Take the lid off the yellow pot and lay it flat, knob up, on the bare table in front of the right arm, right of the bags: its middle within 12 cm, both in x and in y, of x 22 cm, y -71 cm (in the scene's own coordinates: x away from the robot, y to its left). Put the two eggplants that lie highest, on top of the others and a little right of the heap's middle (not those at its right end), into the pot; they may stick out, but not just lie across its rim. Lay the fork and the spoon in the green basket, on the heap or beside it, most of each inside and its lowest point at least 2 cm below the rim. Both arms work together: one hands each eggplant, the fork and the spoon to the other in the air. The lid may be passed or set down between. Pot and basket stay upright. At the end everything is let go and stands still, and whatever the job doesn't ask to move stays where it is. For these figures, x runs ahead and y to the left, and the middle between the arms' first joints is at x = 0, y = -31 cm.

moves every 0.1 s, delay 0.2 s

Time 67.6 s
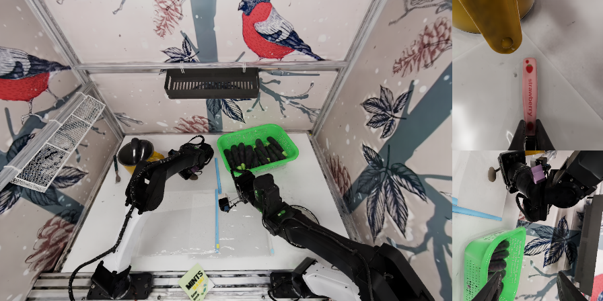C550 R506651345448533579477406524055 L440698382442576530548502588012

L501502499499500498495
L501501499499500499504
hold
L501499499
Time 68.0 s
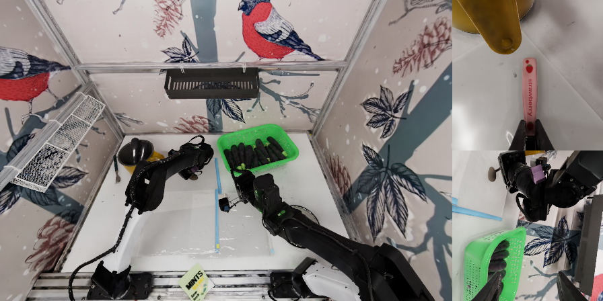C550 R506651345448533579477406524055 L440698382442576530548502588011

L501497499
L502494498500503498500
L504491497500505498500
L506488496500509497500
L510483496500512496500
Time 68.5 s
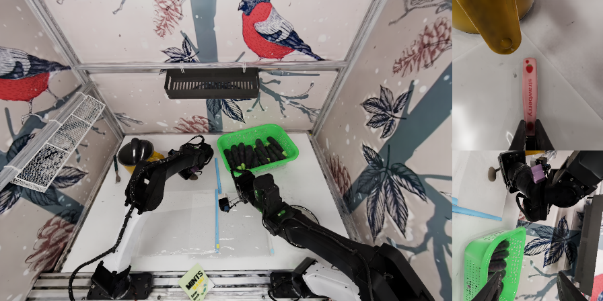C550 R506651345448533579477406524055 L440698382443576531549502587011

L515479496501517495500
L520476497503521494500
L525472499505525493500
L528469502507528492500
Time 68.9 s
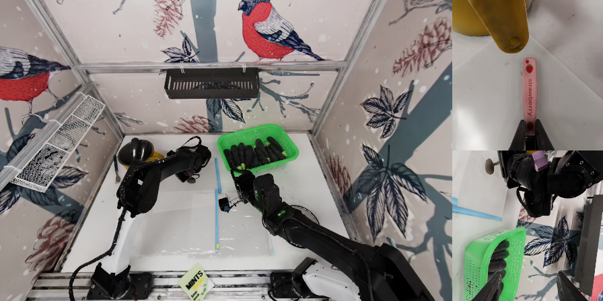C550 R506651345448533579477406524055 L439697378447578534558504581012

L532466505508530492500
L534464507510531491500
L535462509511531491500
L534463508511532491500
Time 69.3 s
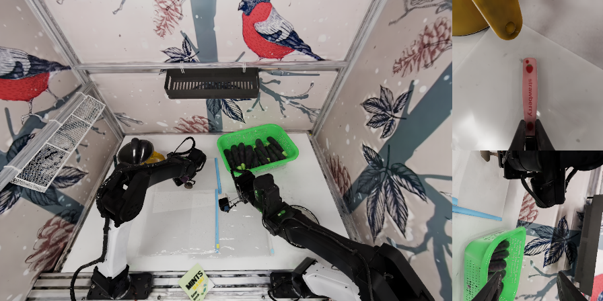C550 R506651345448533579477406524055 L441695373460582542576503565012

L535462507511532492500
L535462506511532492500
L534461506511531491500
L533460506511531491500
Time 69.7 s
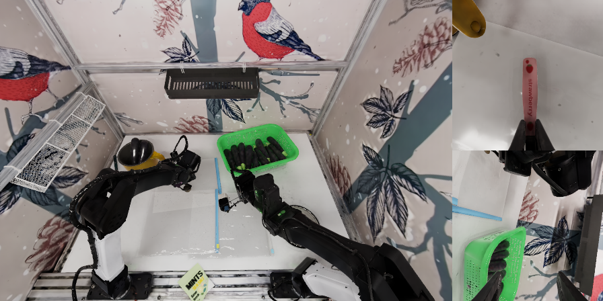C550 R506651345448533579477406524055 L446691370480583551591497541012

L533460505511531491500
L531460504511531491500
L529460503511530491500
L529460502511530490500
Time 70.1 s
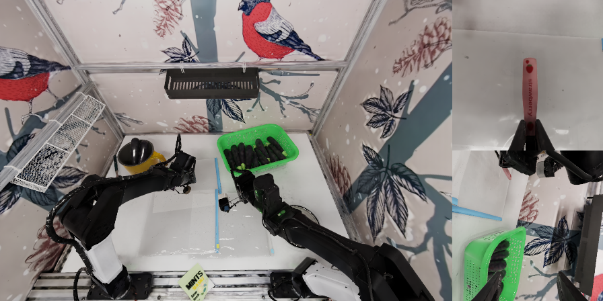C550 R506651345448533579477406524055 L453687367501583555599490512012

L530460502511531490500
L530459501511531490500
L530459500511531490500
L530459498511532490500
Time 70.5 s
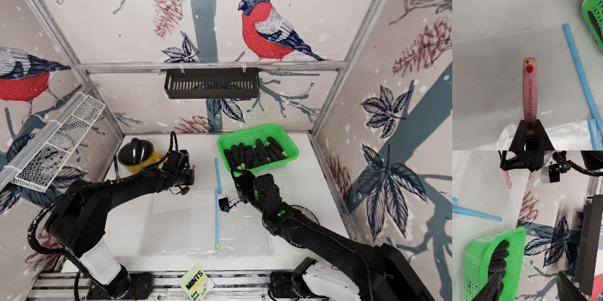C550 R506651345448533579477406524055 L457684365519582553598484489012

L530459496511532490500
L529459495510532490500
L529458494510532490500
L529455496511532490500
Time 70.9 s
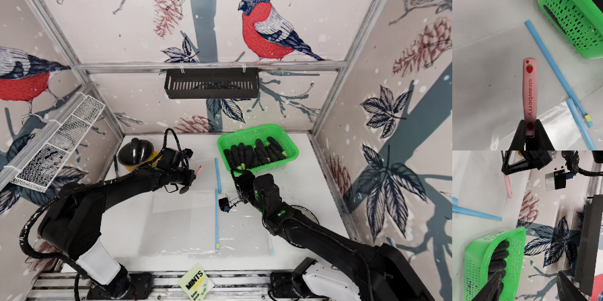C550 R506651345448533579477406524055 L463680362541579545588477459012

R497500500 L529453496511532489500
R495500500 L529455495511532490500
R490500501 L528459492509532490500
R485499502 L527465490508533491500
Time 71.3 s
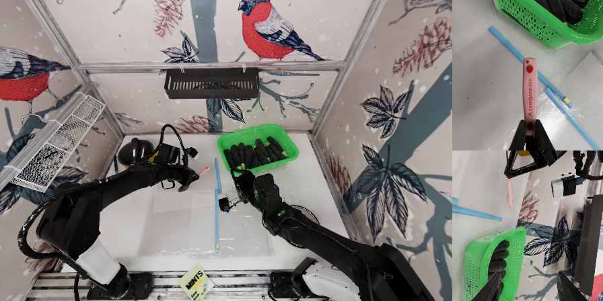C550 R506651345448533579477406524055 L468675359556576534574473439012

R483495504 L525471489506532491500
R483489506502501503500 L522474488505529492500
R486483507504501504500 L519476490505523492500
R489482507504501504500 L517476491505520493500
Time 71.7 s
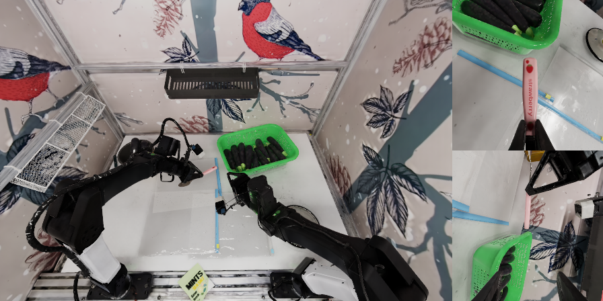C550 R502655344448537577474407527055 L474667357569570517549472417012

R491483506504501504500 L516477493505518493500
R491484506504501503500 L515477495505517493500
R492484506504501503500 L513479496504513493500
R493484506504501503500 L513480495503513493500
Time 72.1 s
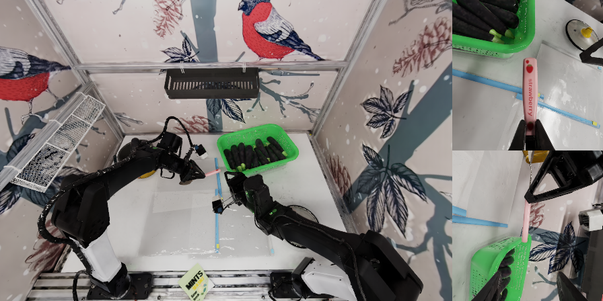C550 R500655345448537577474407527055 L476665354573568505533472410012

R494484505504501504500 L513479495503513493500
R494484505504500504500 L513479497504511494500
R494484505504500503500 L512481497504510494500
R495485504504500503500 L511482498503507494500
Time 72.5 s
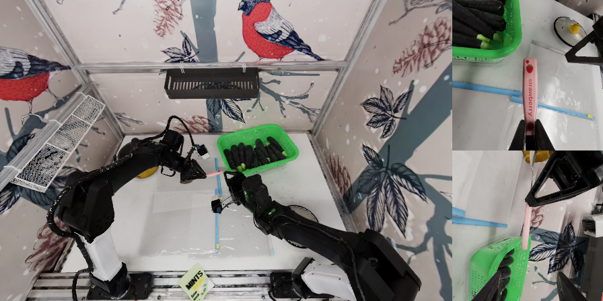C550 R499655345448537577474407527055 L478663353575566498523471407012

R495487504504500503500 L511484500503505494500
R497491502503500502500 L510484500503504495500
R499496501 L510484501503503495500
R500498501 L510484501503503495500
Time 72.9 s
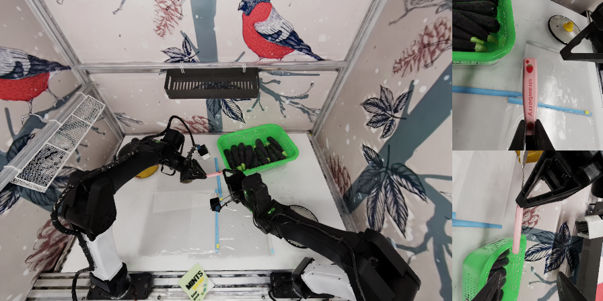C550 R498652346447534578476406525055 L478662352575566495518471406012

L509486502503502495500
L506490501502502497500
L504495500
L503497501
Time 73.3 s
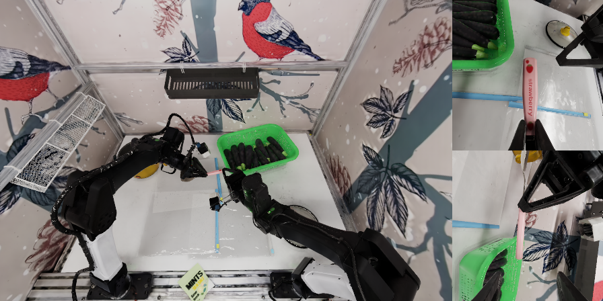C550 R498651346447532578477406524055 L479660352577563495516472405012

L502500499
L501501499
hold
hold
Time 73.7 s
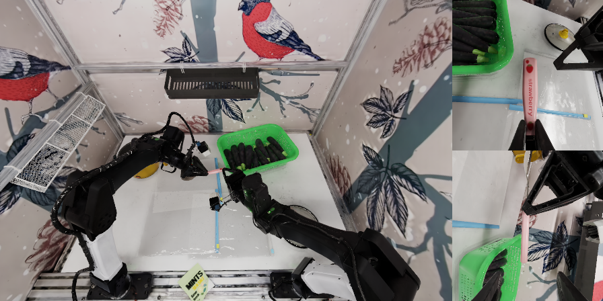C550 R498651346447532578477406524055 L480658353578562495515473405012

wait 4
R496498504501499501500
R493496508502499503500
R488500517502499503500
R485504523502499502500
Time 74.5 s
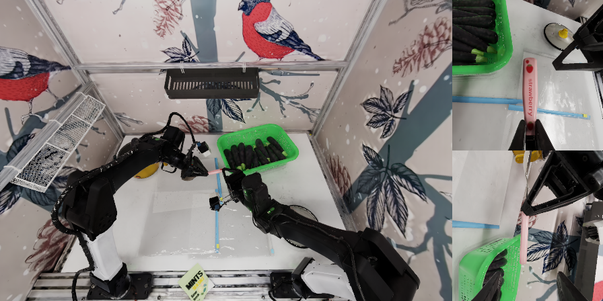C550 R497651347447532578477406524055 L480658352578562494515473405012

R485508525
R488508524501500501500
R492505517
R494502512501500500500
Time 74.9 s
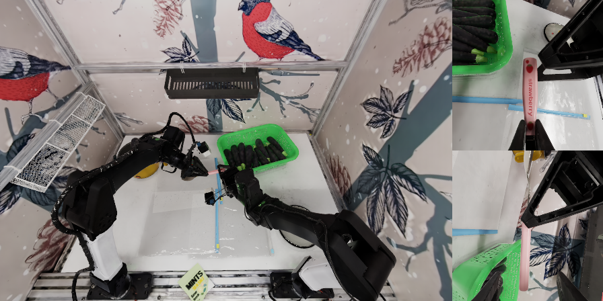C550 R493655353447533578477406524055 L480658352578562494515473405012

R498500506
R500501504
R501501502
R502502502
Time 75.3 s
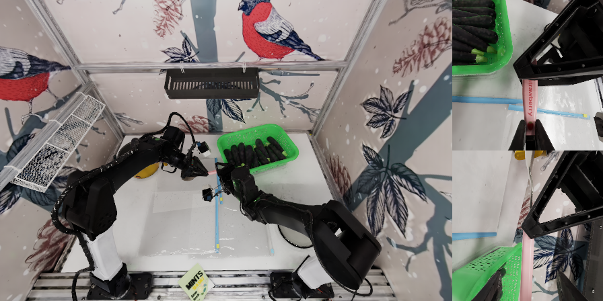C550 R490656357447533579478406524055 L480658352578562494515473405012

R502501501500499499494
R502501501500499499494
R502501501500499499488
R501501501499499499488
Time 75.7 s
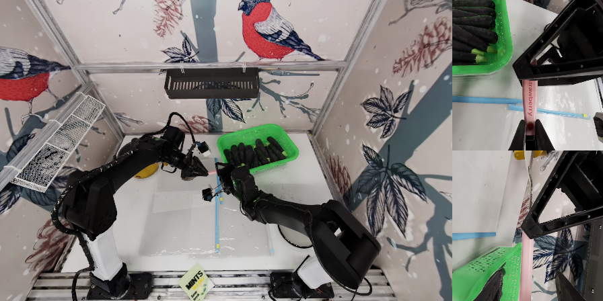C550 R490656357447532579478406524051 L480658352578562494515473405012

R501501501499500500488
R500501500499500500488
R500503499499500499488
R501504499499500499488
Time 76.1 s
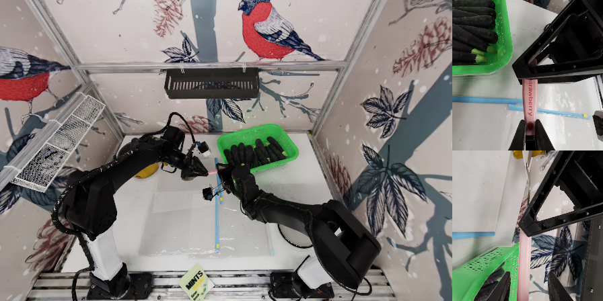C550 R491656357447532579478405523034 L480658352578562494515473405012

R501503499499500499488
R501503499499500500488
R500502499500500500490
R500500500500500500492
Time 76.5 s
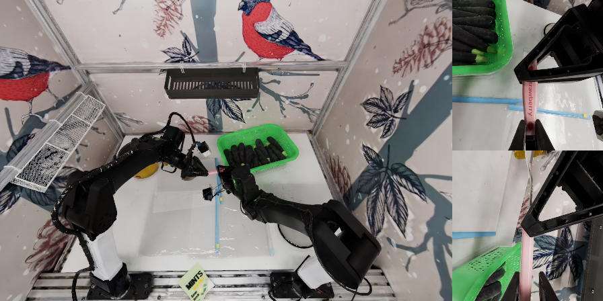C550 R491656357447533578477406524017 L480658352578562494515473405012

R500499500501500500494
R500499500501499500494
R500500500501499500495
R499500499501499499495
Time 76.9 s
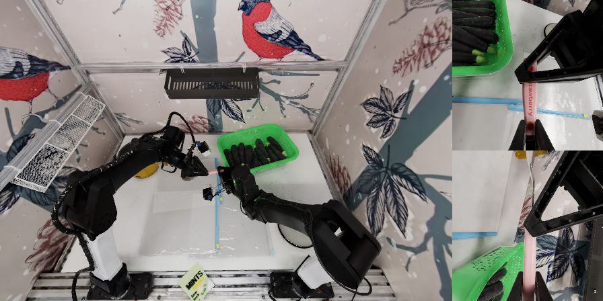C550 R491657357448533578478406525010 L480658353578562495515473405012

R499500499501499499504 L500501499499499500529
L500501499499499500529
L500501499499499500517
hold
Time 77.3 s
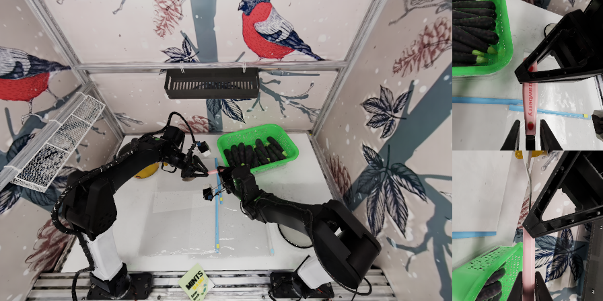C550 R491656357447533578476406524009 L480658353578562495514474405031

hold
hold
R501501500 L498500500
R502502500 L497498500
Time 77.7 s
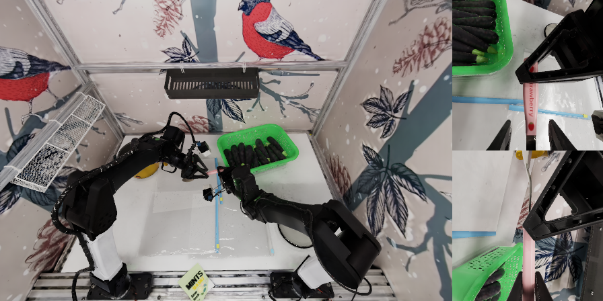C550 R491656357447533578476406523009 L480658353578562495515473405039

R505504502 L493494500
R509506503498501501500 L489491501
R516507511496501501500 L481489499501499500500
R521507516494500500500 L474486499502497500500
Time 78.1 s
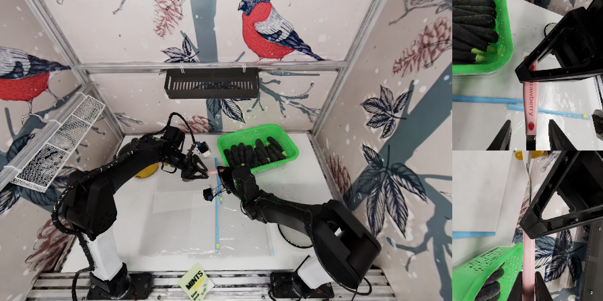C550 R491656357447533578476406523009 L480659352578563494515472405039

R525508523491499500500 L466486497503494500500
R526508527488498499500 L461486492503492500500
R517504522490497499500 L468487492503493500500
R516503522489496499500 L469491493504492500500
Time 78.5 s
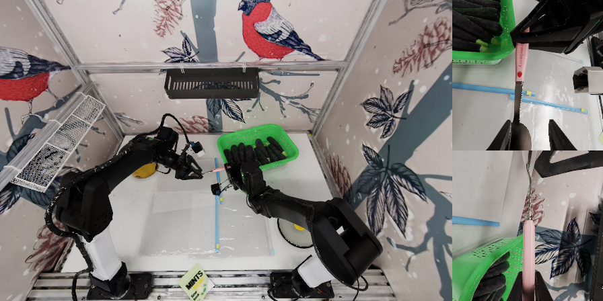C550 R499658364449536578477407528009 L473659352577564496520470407039

R517506522487495498500 L469497493504490500500
R521508527485494498500 L464501491504488501500
R518508518488496498500 L473496498505490500500
R516509515487495498500 L474496499506489500500
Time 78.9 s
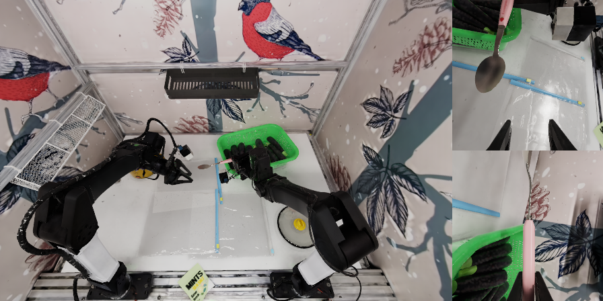C550 R507658374448542574478409536010 L463659347577564503529470409039

R516510516485494497500 L472500498505487501500
R520508525484494498500 L464506493504484501500
R521507520486496498500 L470502497504487501500
R521510515485496498500 L470502498505487501500
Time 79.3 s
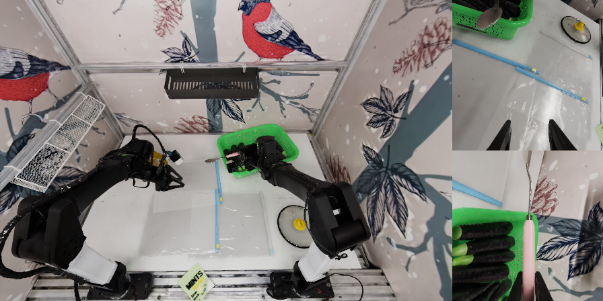C550 R513658383448550569476413544010 L454662344575565512540471413039

R520513514483495498500 L469503498505486502500
R522511520483495498500 L462508493504483502500
R520511513485496499500 L470503497504487502500
R523513509484496499500 L469503498505487502500
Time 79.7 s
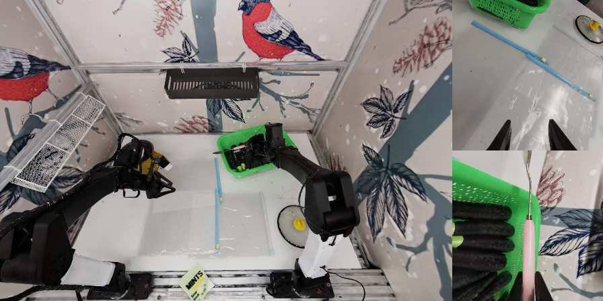C550 R520658392448556565475418551010 L446665341572566521550472418039

R523516508483495499500 L467505497505486502500
R526515514483495499500 L459510493504483502500
R520514505486496500500 L470504496504487502500
R519516500485496500500 L470503501504487503500
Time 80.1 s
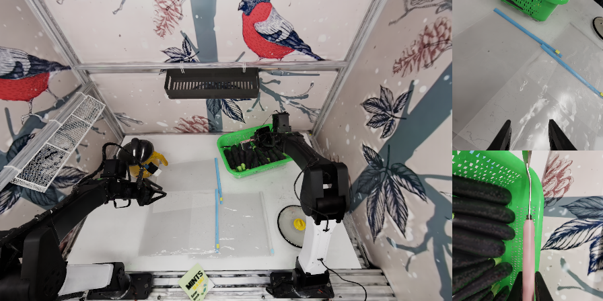C550 R529659403448563558474424559010 L435670338566567534564473428039

R517516498485495500500 L466505503505485503500
R518513504486495500500 L460507502504483503500
R519515500486496501500 L456508507504482503500
R520517494486497501500 L456506513504482504500
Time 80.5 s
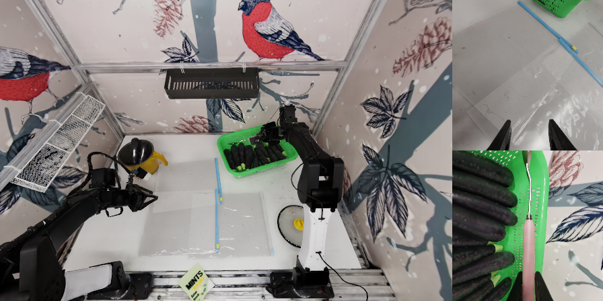C550 R537661409449567553472428564010 L425674336559568544575475439039

R516516491487497501500 L458505515504483504500
R509513489489497502500 L458507518503483503500
R504511488490496502500 L458507522502483503500
R502510487491497502500 L456507525502482503500
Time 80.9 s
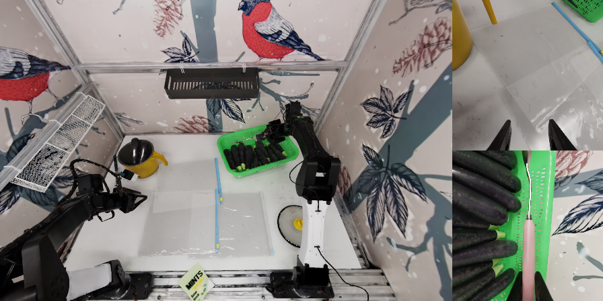C550 R544664413449571549471433568010 L412676338548569555586478454039

R501508489493497502500 L455504530503482504500
R500507488493498502500 L453499535504482505500
R499506489494498502500 L452495539505482505500
R499506490494498502500 L460491533506485505500
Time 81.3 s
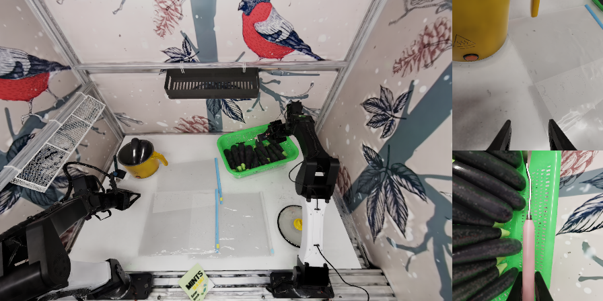C550 R546665413449572546470435570010 L401682343537571559592477469039

R499505491494498502500 L460492532505485505500
R499505491494498502500 L458494532505484505500
R499505491495499502500 L452495536504482505500
R499505492496499502500 L459494530504484505500
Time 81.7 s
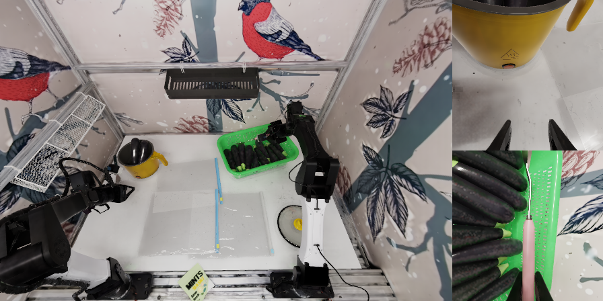C550 R546665412448573545470435570010 L391683351527572564596479483039

R499504495497499501500 L458493530505484505495
R499503496 L456494531505483505495
R499502498 L451496535504482505500
L459494528504485504500
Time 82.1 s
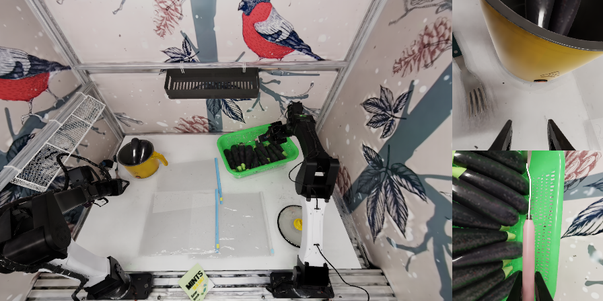C550 R545666411447573542470437572010 L383685358517572567598481495037

L461492526504486505500
L463492524504486505500
L463493524504486505500
R500499502 L467493521504488504500
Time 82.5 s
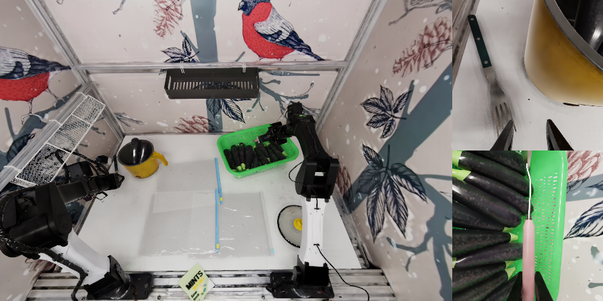C550 R545666410446574540470438573010 L373687366506573568598483509035

R500498502 L471493517504490504500
R500497501 L473492516504491504500
R500498501 L474492515504492504500
L476492514504493503500
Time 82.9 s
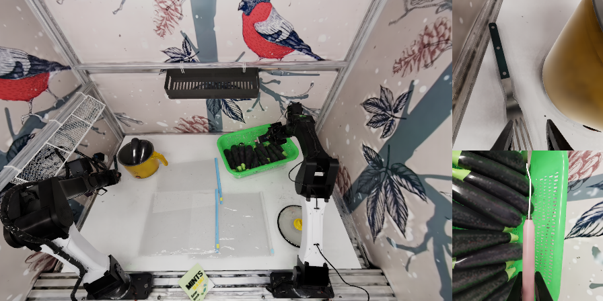C550 R545667410446574540470439573010 L367688371498573569597485518035

L477491513504493503500
L479491511504494503500
L479491511504494504500
L479492511503494504500
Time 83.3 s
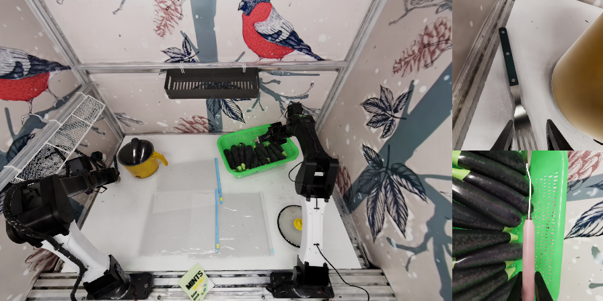C550 R545667410446574540470438573010 L364688373495573568596485523035

L480492511503495504500
L482491509503496504500
L485491507503497503500
L486490507504497503500
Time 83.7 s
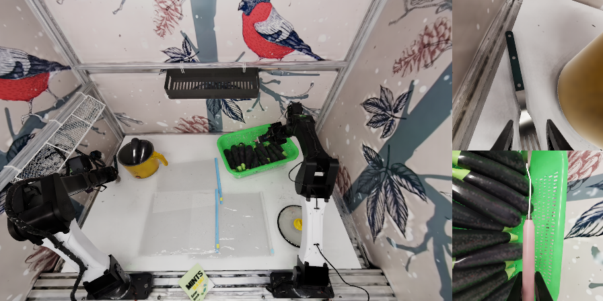C550 R545667410446574541470438573010 L362688374493573568596486526035

L486490507504497503500
L486490507504497503500
L487490506503498503500
L489490506503498503500
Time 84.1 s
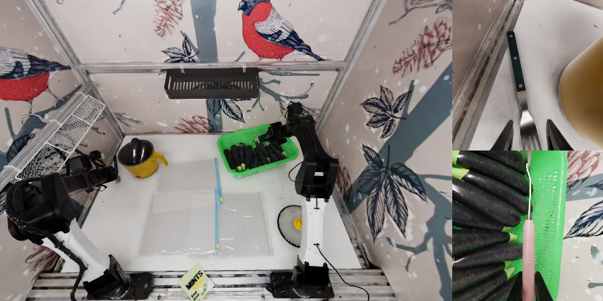C550 R545666410446574541470438573010 L361689375492573568595486527035

L490490505504499502500
L491489505504499502500
L492489505504499502500
L492490505503499502500
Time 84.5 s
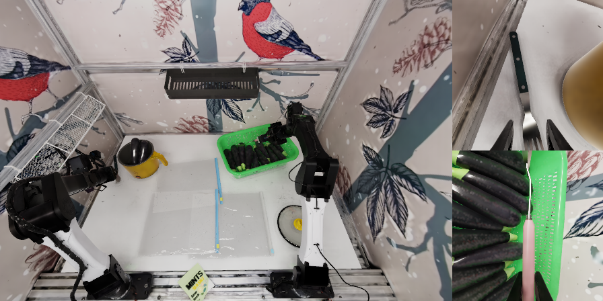C550 R545666410446574541470438573010 L360689375491573568595487527035

L492490505503499502500
R500503501 L493491506503499502500
R500507502 L493493506503499502500
R500519505 L493496509503498502500
R500530508 L494500512503497502500
R500543508 L494506515503496501500
R501550509 L497511516502495501500
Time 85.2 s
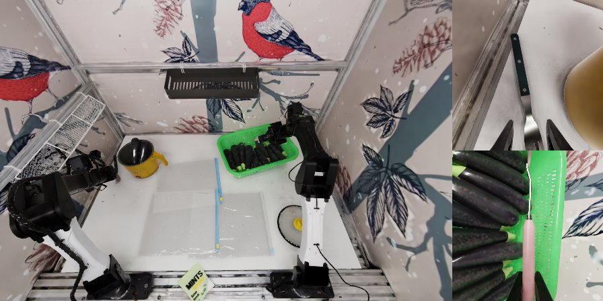C550 R545667411446573542470437572010 L359689376489572568595487528035

R501548506 L501515514501496500500
R500541505 L505518510499496499500
R500528504 L510520505497498498500
R500519504 L514522501495499498500
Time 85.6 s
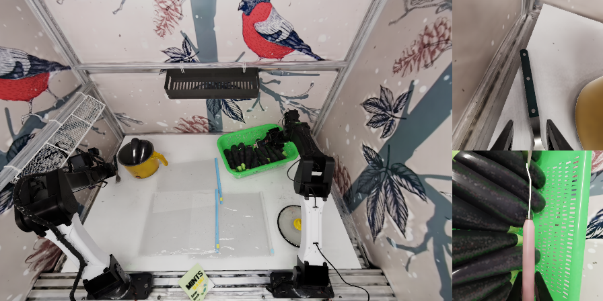C550 R545679413446574541470438573010 L354690382484568571594488533035

R501514502 L518522497494501497500
R500514500 L520522495494502497500
R500514498 L521522494494502497500
R500513498 L521522494494503497500
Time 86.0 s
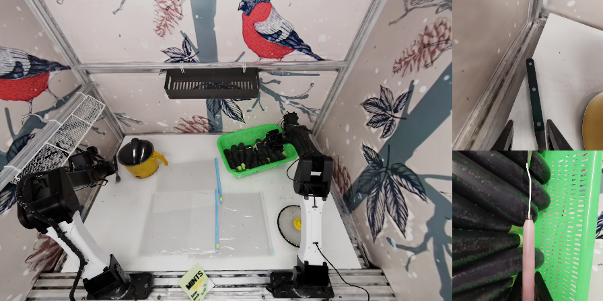C550 R545682414446573543470436571010 L352689384480566572593489536035

R500513498497501500525 L522522494493503497500
R500514497497501500525 L522522494493503497500
R500513497497501500516 L519522492493502497500
R501511498 L518522492493502496500
